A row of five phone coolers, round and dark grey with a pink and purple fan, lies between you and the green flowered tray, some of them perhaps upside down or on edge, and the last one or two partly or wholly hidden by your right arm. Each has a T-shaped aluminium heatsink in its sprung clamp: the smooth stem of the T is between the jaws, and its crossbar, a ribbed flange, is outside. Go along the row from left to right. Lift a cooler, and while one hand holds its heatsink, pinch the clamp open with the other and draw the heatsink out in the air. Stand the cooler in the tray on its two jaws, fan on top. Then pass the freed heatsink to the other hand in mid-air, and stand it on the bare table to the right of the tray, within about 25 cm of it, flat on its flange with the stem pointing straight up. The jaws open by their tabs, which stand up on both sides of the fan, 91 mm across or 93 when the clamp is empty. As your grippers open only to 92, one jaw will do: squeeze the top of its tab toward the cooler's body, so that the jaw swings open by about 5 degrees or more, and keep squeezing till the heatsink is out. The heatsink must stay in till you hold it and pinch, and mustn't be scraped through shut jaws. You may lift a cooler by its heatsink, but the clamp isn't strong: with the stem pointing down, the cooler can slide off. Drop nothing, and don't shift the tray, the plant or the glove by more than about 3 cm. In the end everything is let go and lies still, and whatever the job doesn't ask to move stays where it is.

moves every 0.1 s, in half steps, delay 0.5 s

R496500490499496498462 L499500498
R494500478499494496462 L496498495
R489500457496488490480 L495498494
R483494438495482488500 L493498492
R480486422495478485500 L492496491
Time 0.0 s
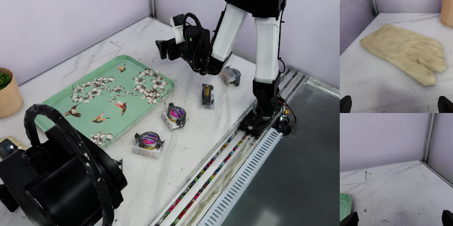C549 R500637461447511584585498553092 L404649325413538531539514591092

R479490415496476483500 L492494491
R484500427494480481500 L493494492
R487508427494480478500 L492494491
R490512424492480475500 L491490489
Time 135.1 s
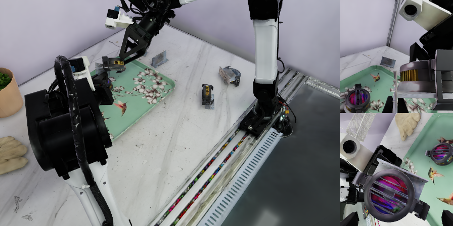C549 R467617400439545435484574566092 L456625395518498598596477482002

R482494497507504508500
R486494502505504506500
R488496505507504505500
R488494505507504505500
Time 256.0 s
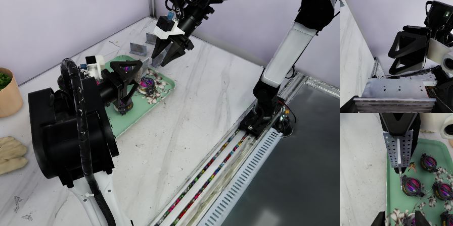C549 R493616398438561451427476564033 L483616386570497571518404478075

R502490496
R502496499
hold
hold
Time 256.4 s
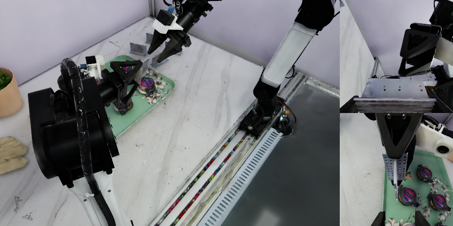C549 R491611396435555447426472561033 L483616386570497571518404478075

hold
hold
R497506497
R493508492500502500500
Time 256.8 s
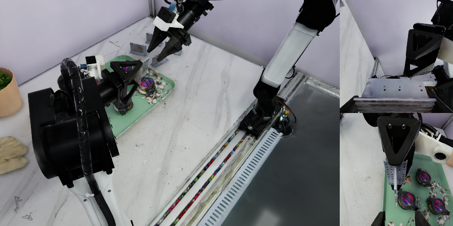C549 R491609395435553446426471561033 L483616386570497571518404478075

R486516483497504500500
R481524482497506500500
R485532486497508497500
R485534495499508496500
R484530500502508496500
R484530500503508495500
R486534499503508495500
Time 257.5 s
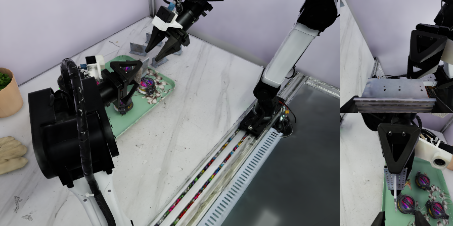C549 R490608392434551445426470561033 L483616386570497571518404478075

R489536502502508493500
R488538505503508492500
R485538505505508493500
R488538505505506493500
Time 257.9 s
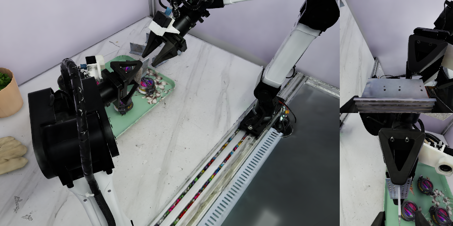C549 R488609389434549444427471562033 L483616386570497571518404478075

R491540508503506492500
R495540512503508492500
R495540512502508490500
R496540511502506490500
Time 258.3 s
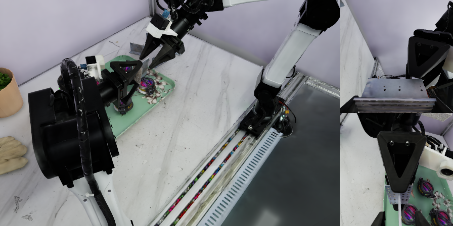C549 R486610388433549444427471562033 L483616386570497571518404478075

R496536511503506492489
R498532510503504492489
R498522507503504495494
R498508504
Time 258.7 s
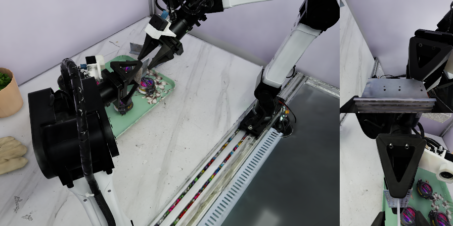C549 R485610387432548444428470562033 L483616386570497571518404478075

hold
hold
R502500499498498501478
R502498499498498501478
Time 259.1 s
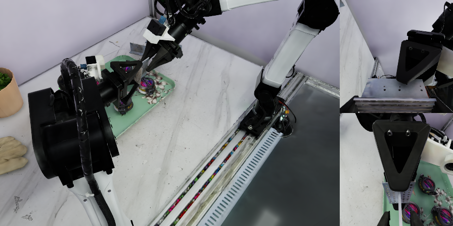C549 R485614388433551446428472563023 L483616386570497571518404478075

R502498499498498501493
hold
hold
hold
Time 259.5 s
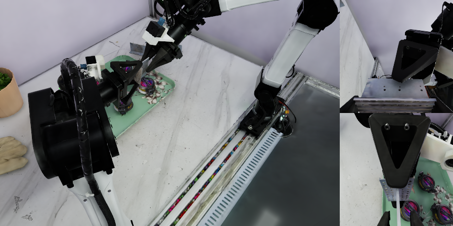C549 R485615389433552448428472564016 L483616386570497571518404478075

hold
hold
R500498497
R500498497
R500498497
hold
R500498497
R500498497
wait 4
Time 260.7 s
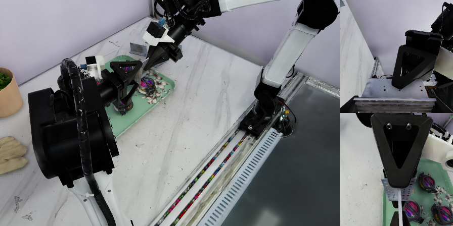C549 R485615388433552447428472563002 L483616385571497571517404478075

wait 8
L500500500500500500518
L500500500500500500518
L500500500500500500516
R500504506
R501508507505504496499 L500504500
R501508507505504496499 L498504501
R500508506505504496499 L492504494
R501508507505504496499 L485506486
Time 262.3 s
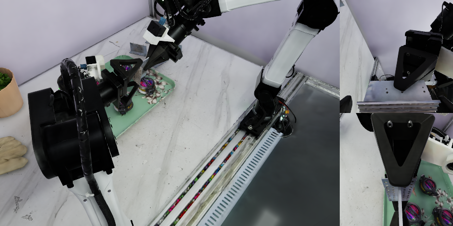C549 R485614387433550445427473563002 L483616385571496571518404478091

R501508507505504496499 L471506472
R501506507505502496499 L458506460
R500504503 L448500449
L447492442
R501500507504500499499 L459476446
R505500515506500498499 L469462452
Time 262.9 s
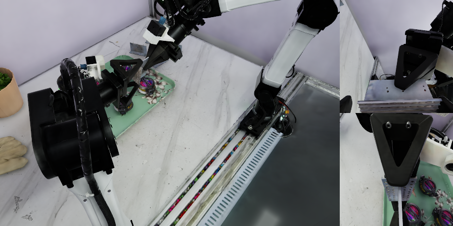C549 R485614387433550445428473563002 L482616385571497570517404478091

R509504526512500492499 L487462466504506502500
R514508538516500488499 L497472479
R523516554522502483499 L502486487
R534524563526502478499 L501490492
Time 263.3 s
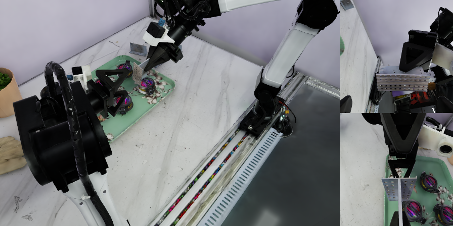C549 R485616388434553446428474564002 L473619378569497572517404480091

R545532570529500472499 L499490493
R548538574532500467499 L498490494
R543532556526498472499 L496490495
R546534556525498471499 L497492497
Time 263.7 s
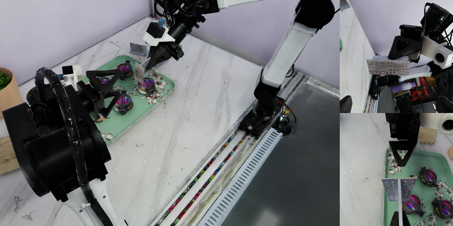C549 R486617392436558450427473562002 L471615374571496570518404477091

R548534562528498468499
R540528555525500473499
R544530560526500472499
R548532564528500468499
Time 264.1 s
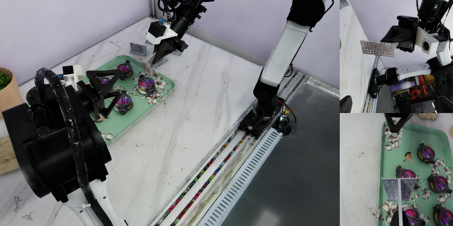C549 R491620403443572460425473560002 L471615373572496569517404477091

R541526560523500472499
R543528566525500471499
R549530566528500468499
R544526557525500473499
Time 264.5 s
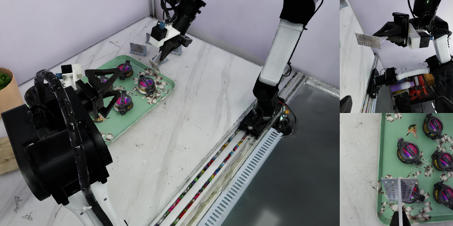C549 R496625412453583471422476557002 L471614373572496570517404477091

R545526564528500471499
R547528570528500468499
R542524561523500472499
R545526567526502469499
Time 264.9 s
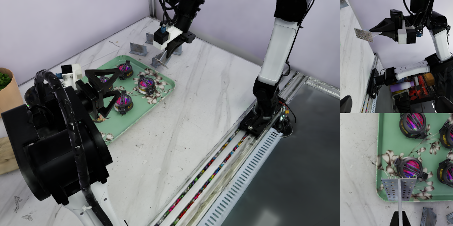C549 R500628420462591481420478555002 L471614373572496570517404477091

R550526570529502467499
R542522561525502471499
R546524569526502469499
R545524577531500468499
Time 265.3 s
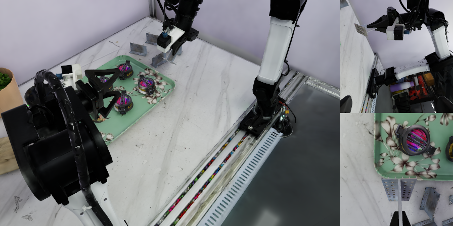C549 R506633431476597495417482553002 L471614373572496570517404477091

R539518567527500474499
R540520574529500472499
R544522578532502470499
R542522567526502472499
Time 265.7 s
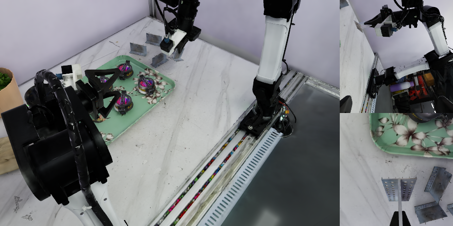C549 R511637439487599506416486552002 L471614373572496570517404478091

R546526571529502470499
R550528573529500467499
R551542572530502464499
R551550565527502466499
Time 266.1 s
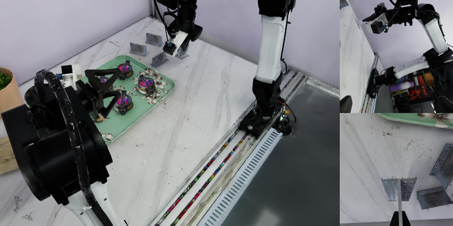C549 R516641449501598520415490551002 L471614373572496570517404478091

R542542548520500472499
R530538532516500481499
R521534521509500487499
R520536511506500489499
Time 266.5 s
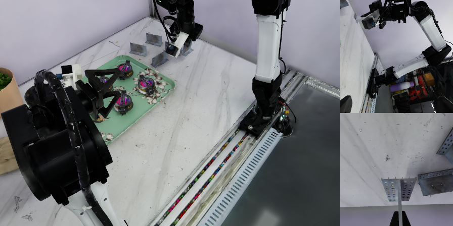C549 R519643458510594531414492551002 L471614373572496570517404478091

R519536507504500489499
R521528506504500489499
R520524504502500490499
R521524503502500490499
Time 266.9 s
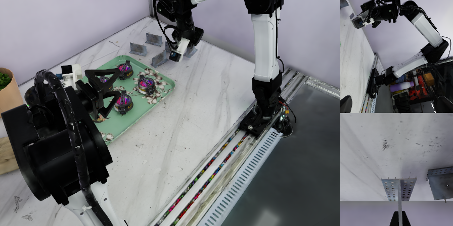C549 R523650466520589540414496551002 L471614373572496570517404478091

R521526500501500489499
R521528500501500489499
R521526500499500490499
R521520500499500490499
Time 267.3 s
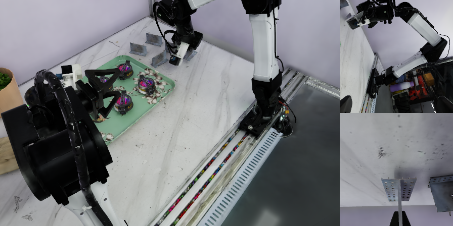C549 R523655467521588542414496551002 L471614373572496570517404478091

R521514500499500490499
R521512500499500490499
R523512499499502490499
R524512498498502489499
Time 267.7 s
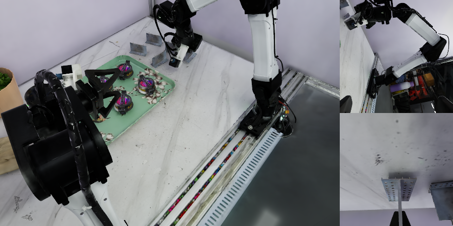C549 R523657467521588543414495551002 L471614373572496570517404478091

R521510497499502490499
R516506497499500493499
R512504495
R506504495
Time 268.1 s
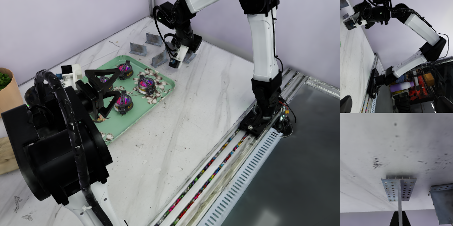C549 R523658467520588543414495551002 L471614373572496570517404477091

R505504496
R505502496
R505504496
R503504495
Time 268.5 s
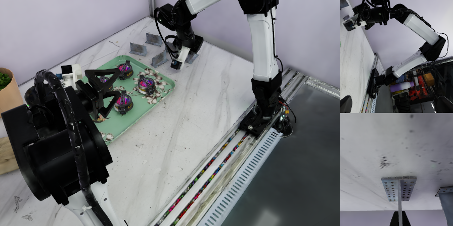C549 R525659468524587544414498551002 L471614373572496570517404477091

R503502495
R502502496
R502502496499500498529
R500500497500500500529
R499498498500500500520
R491492505
R488482505
R488472505
R487452503
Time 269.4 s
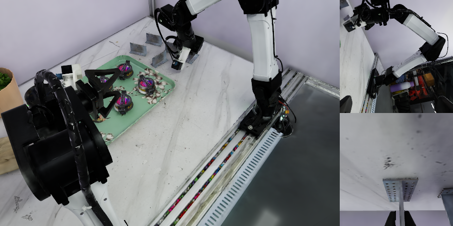C549 R526660467525587543414500551020 L471614373572496570517404477091

R484432503504500505500
R483414502505500506500
R485400497507500508500
R489400496507500508500
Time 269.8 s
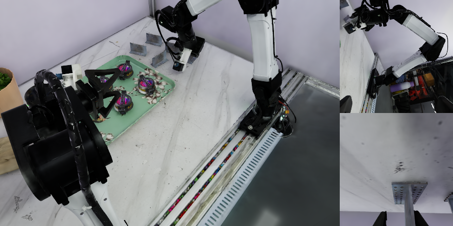C549 R527660466526587542414501551030 L471614373572496570517404477091

R493406495505500506500
R495434494
R495454494
R493468495
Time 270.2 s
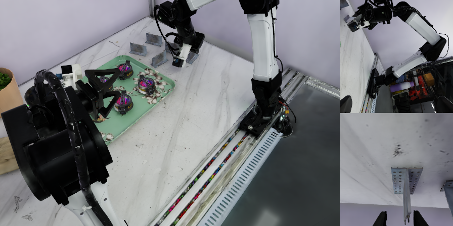C549 R527654467527587541414503551030 L471614373572496570517404477091

R490470498505500506500
R486468502507500508500
R486468502508500509500
R487470503508500509500
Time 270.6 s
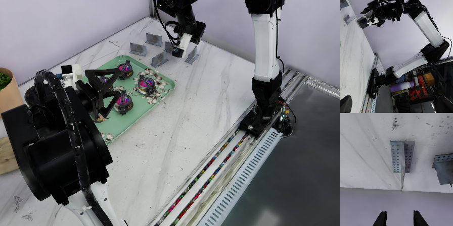C549 R526645467527587541414502551030 L471614373572496570517404477091

R490480501505500506500
R494490502
hold
R500504500
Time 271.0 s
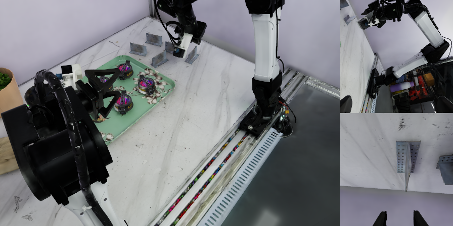C549 R527644466528587540414503551030 L471614373572496570517404477091

R500504500
R500504500
R500504500
R500504500
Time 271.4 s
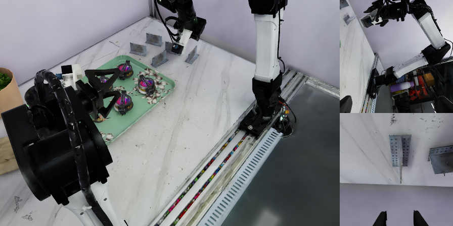C549 R526641466525587543414499551030 L471614373572496570517404477091

R500504500
R500504500
R500504500
R500504500
R500504500
R500504500
R500504500
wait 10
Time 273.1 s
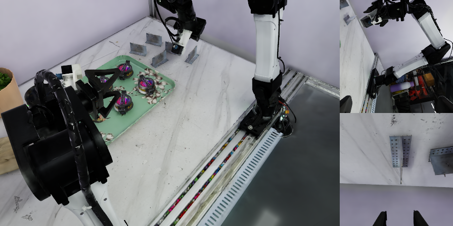C549 R526641466525587542414500551030 L471614373572496570517404477091

hold
hold
hold
hold
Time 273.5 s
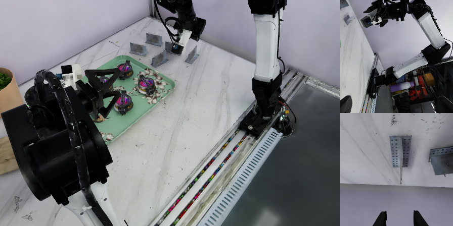C549 R526641466525587542414500551030 L471614373572496570517404477091

hold
hold
hold
hold
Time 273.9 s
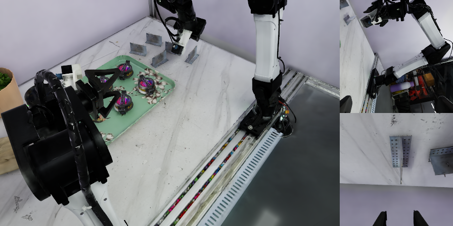C549 R526641466525587542414500551030 L471614373572496570517404477091

done
